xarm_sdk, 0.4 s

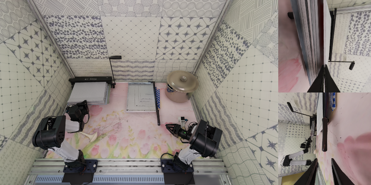R 235 -273 64, 55 79 -27, -1 -32 -95, 36. L 419 363 115, 97 10 -21, 21 -1 98, 3. Camera -121 -52 888, 64 -1 -77, 0 -100 1
right.set_servo_cartesian([235.0, -273.3, 63.6, -105.8, -9.7, -31.8])
right.set_gripper_position(333)
left.set_servo_cartesian([418.5, 362.8, 115.4, 101.9, -1.5, 95.4])
left.set_gripper_position(23)

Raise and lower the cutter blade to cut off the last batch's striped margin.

right.set_gripper_position(339)
left.set_servo_cartesian([416.0, 358.6, 112.4, 102.4, -0.9, 94.2])
left.set_gripper_position(4)
